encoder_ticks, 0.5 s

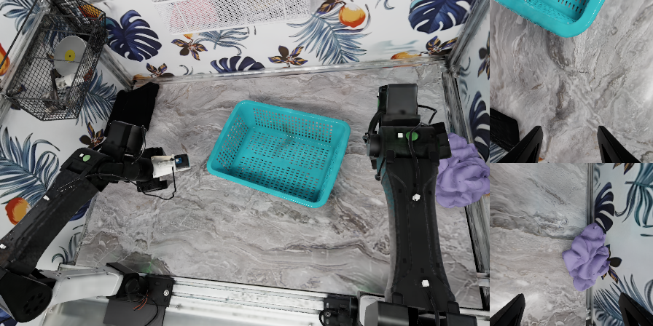R joints -2 82 79 -59 22 -14, 339 -382 218, 42 -39 -82, 1 -90 43, 93. L joints -18 80 69 -58 -1 61, 301 211 165, 35 -9 -93, -92 -21 -33, 54. Camera 12 -210 843, 41 26 -88, 11 -97 -24
2023,2981,2948,1382,2297,1885,93,1838,2954,2834,1391,2035,2744,54

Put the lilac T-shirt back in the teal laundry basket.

2023,2981,2947,1382,2297,1885,93,1880,2921,2857,1402,2046,2759,55
